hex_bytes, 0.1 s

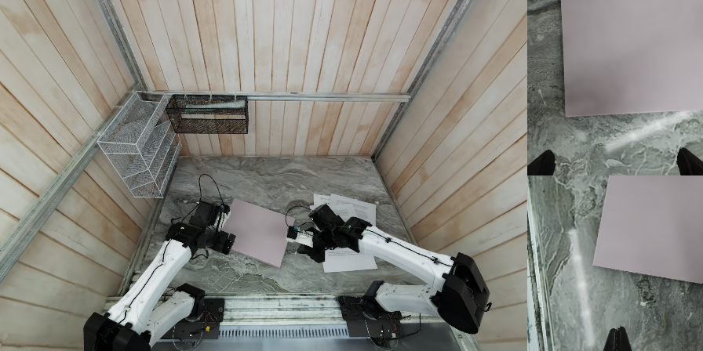R 138 768 291, -53 85 3, 19 9 98, 0. L -154 750 333, 18 91 37, 92 -2 -39, 93. Camera 876, 0 76 65, 100 -1 0

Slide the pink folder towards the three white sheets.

7D97F989A8727DB7E3FFF7A881E87C801781803000
